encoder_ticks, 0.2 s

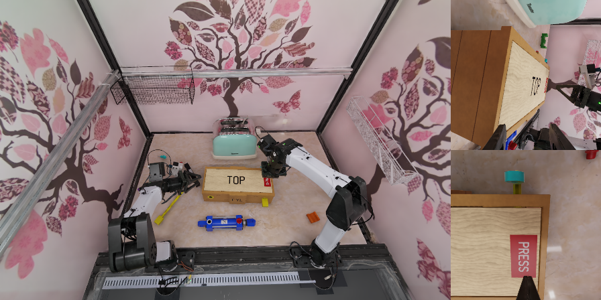R joints 31 100 91 -73 6 33, 311 -140 157, 17 -1 -99, -6 -100 0, 0. L joints 8 78 41 -19 61 -38, 302 200 153, 39 -83 -39, 15 -36 92, 39. Camera -128 71 888, 64 -1 -77, -2 -100 -1
2401,3190,3080,1222,2113,2428,0,2144,2934,2518,1836,2748,1618,39

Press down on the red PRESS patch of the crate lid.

2401,3190,3080,1222,2113,2428,0,2153,2900,2500,1873,2828,1638,39
